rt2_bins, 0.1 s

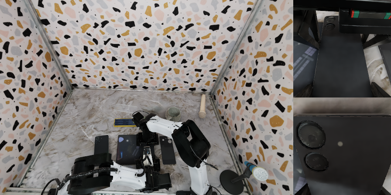R 269 -62 18, 0 -1 -100, 7 -100 1, 80. L 188 -66 27, 85 0 -52, 6 -99 10, 78. Camera -99 -40 831, 68 -1 -74, 1 -100 3

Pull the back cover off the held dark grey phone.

0 128 128 128 128 128 128 109 128 128 130 123 128 128 92
